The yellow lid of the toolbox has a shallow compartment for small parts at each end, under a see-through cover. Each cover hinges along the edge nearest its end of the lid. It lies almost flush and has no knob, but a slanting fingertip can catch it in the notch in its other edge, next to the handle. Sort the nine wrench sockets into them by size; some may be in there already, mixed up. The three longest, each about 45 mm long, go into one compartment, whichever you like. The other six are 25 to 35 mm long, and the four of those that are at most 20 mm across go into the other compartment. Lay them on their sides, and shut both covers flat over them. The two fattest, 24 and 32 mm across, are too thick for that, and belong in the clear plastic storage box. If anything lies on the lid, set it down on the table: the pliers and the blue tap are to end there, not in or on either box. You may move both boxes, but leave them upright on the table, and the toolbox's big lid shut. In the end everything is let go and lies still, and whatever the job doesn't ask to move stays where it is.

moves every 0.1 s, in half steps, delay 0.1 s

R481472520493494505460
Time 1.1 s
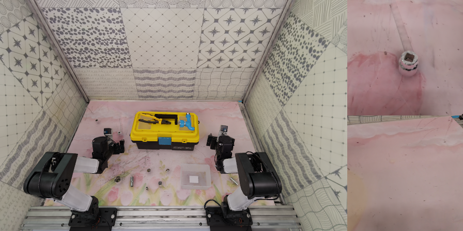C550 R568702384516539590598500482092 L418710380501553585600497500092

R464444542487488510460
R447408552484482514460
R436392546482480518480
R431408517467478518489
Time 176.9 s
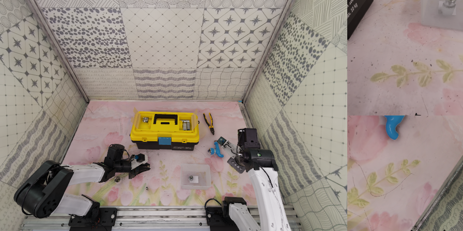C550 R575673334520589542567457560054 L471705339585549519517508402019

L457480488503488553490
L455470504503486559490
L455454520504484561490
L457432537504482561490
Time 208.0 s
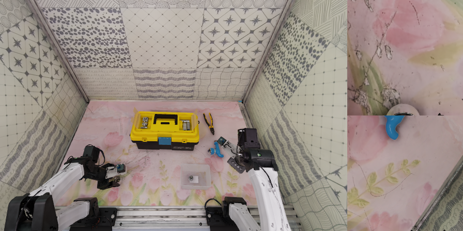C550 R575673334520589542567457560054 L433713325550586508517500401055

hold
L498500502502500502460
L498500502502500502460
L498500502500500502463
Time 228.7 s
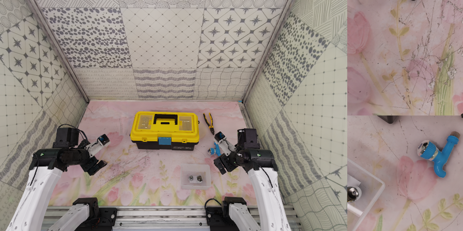C550 R558673334482588544585491553092 L419672337521586546567521429091

L502494502
hold
hold
hold
hold
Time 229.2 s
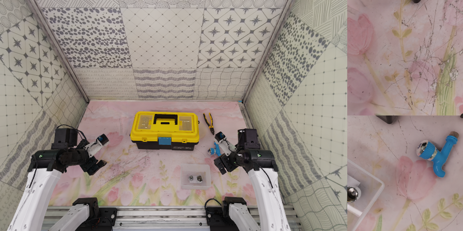C550 R558673334483588544585491552092 L419672337521585547567523430091

hold
hold
hold
hold
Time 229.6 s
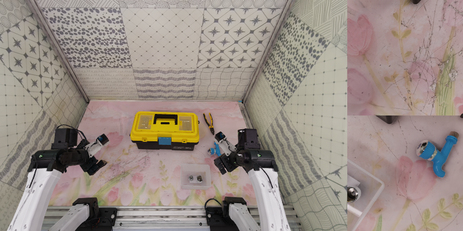C550 R558673334483588544585491552092 L419672337521585547567522429091

hold
hold
hold
hold
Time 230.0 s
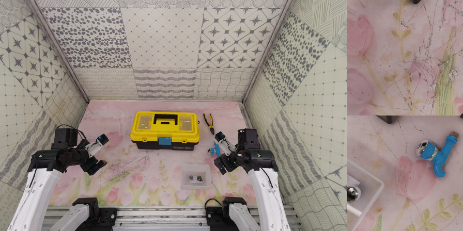C550 R558673334483588544585491552092 L419672337521585547567522429091

hold
hold
hold
hold
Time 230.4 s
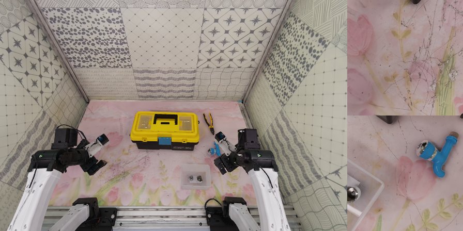C550 R558673334483588544585490553092 L419672337521585547567522429091

done
